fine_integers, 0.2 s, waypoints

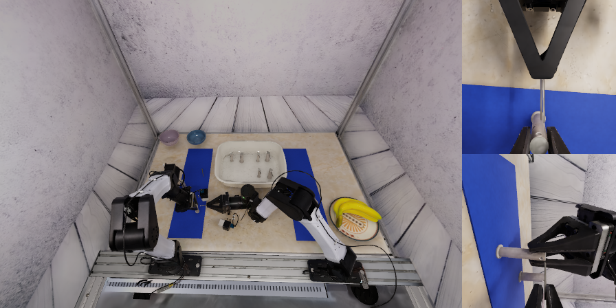R 230 190 66, -9 100 -3, 0 3 100, 2. L 227 257 57, 4 -43 -90, -100 -9 0, 13. Camera -157 50 862, 65 6 -76, 4 -100 -4
22972,18971,6626,959,-22060,-21403,187,22659,25681,5734,20745,-18917,4671,1316

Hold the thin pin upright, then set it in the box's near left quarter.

23154,19516,6304,771,-22148,-21277,0,22421,24724,5410,20276,-18776,4932,0
